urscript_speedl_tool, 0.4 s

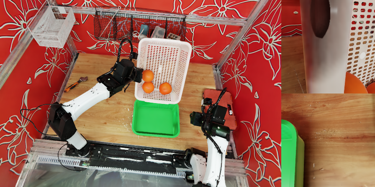R 329 806 340, -6 79 61, 98 16 -11, 60. L 15 680 558, 51 44 74, 86 -23 -46, 9. Camera 971, 2 86 51, 100 -2 0

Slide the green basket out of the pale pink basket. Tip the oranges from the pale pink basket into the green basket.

speedl(in_tool([0.001, -0.001, 0.000, -0.01, 0.00, -0.01]), a=5) # right
rq_move(90) # right
speedl(in_tool([0.002, 0.000, 0.001, 0.01, 0.00, -0.01]), a=5) # left
rq_move(255) # left
